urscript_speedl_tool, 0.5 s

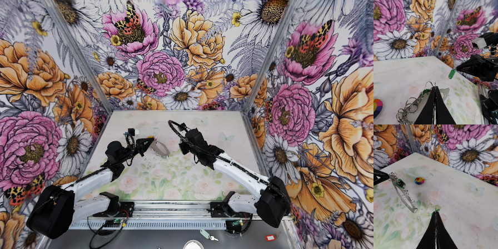R -26 647 442, -48 53 70, 82 -3 57, 1. L -195 650 443, 78 3 62, 59 -37 -72, 2. Camera 875, 0 76 65, 100 0 0

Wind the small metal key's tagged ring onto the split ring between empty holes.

speedl(in_tool([0.000, -0.013, -0.001, 0.00, 0.00, 0.00]), a=5) # right
rq_move(255) # right
speedl(in_tool([-0.040, 0.080, 0.057, -0.07, -0.03, 0.01]), a=5) # left
rq_move(255) # left
